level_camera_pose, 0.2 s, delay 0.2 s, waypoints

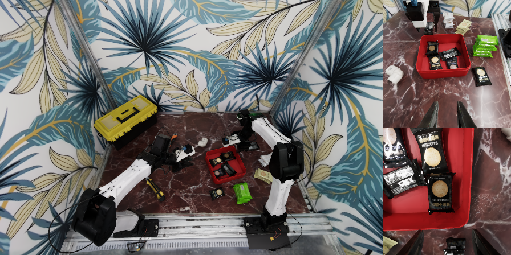R 268 795 494, -19 98 -2, -25 -3 97, 59. L 8 720 360, 83 54 15, 19 -1 -98, 22. Camera 895, 2 78 62, 100 -2 0
R567699373481598498475497597059 L502680340583554515519499402022

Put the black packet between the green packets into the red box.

R581700378481598496473498596060 L502680340583553515518499402022
